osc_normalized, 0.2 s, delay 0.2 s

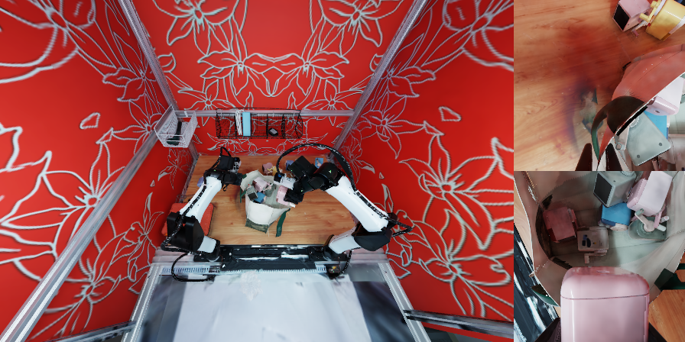R 202 -72 284, 21 34 -92, 91 -41 5, 58. L 354 180 198, 51 -29 -81, -32 -94 13, 10. Camera -149 80 879, 64 -1 -77, -1 -100 1

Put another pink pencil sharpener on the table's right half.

[-0.008, -0.011, 0.009, 0.009, 0.000, -0.022, 0.61, 0.000, 0.000, 0.000, 0.000, 0.000, 0.000, 1.00]
